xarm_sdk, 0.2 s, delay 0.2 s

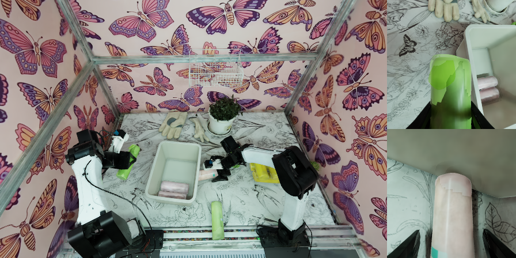R 287 -22 29, -9 64 -76, 97 22 7, 76. L 263 341 221, 45 -36 -82, -29 -92 26, 42. Camera -118 72 883, 63 0 -77, -1 -100 -1
right.set_servo_cartesian([286.9, -21.6, 29.0, 175.0, -40.0, 105.9])
right.set_gripper_position(715)
left.set_servo_cartesian([263.3, 341.2, 220.9, 162.6, -31.3, -7.9])
left.set_gripper_position(389)

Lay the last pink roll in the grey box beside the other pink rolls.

right.set_servo_cartesian([288.9, -23.3, 23.1, 173.6, -39.3, 105.8])
right.set_gripper_position(719)
left.set_servo_cartesian([263.4, 341.1, 221.0, 162.6, -31.4, -8.0])
left.set_gripper_position(189)
